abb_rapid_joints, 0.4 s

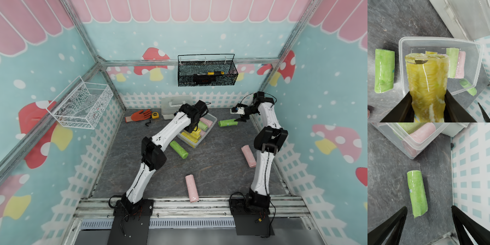R joints -14 145 145 -72 -34 -105, 553 -346 123, 38 47 -80, 91 -1 42, 85. L joints -42 136 143 -80 -15 -92, 415 -2 161, 38 1 -93, 75 -59 30, 43. Camera -54 42 797, 62 -1 -78, -1 -100 0
T_ROB_R: MoveAbsJ [-13.5,145.2,144.9,-72.4,-34.0,-105.0], vmax, fine, tool0;
T_ROB_R: g_MoveTo 84.5;
T_ROB_L: MoveAbsJ [-41.8,136.0,142.7,-79.8,-14.7,-92.4], vmax, fine, tool0;
T_ROB_L: g_MoveTo 42.5;

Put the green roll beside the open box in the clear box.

T_ROB_R: MoveAbsJ [-13.3,145.7,141.7,-72.5,-34.3,-105.4], vmax, fine, tool0;
T_ROB_R: g_MoveTo 85.7;
T_ROB_L: MoveAbsJ [-41.9,139.8,146.6,-77.5,-16.5,-91.6], vmax, fine, tool0;
T_ROB_L: g_MoveTo 23.9;
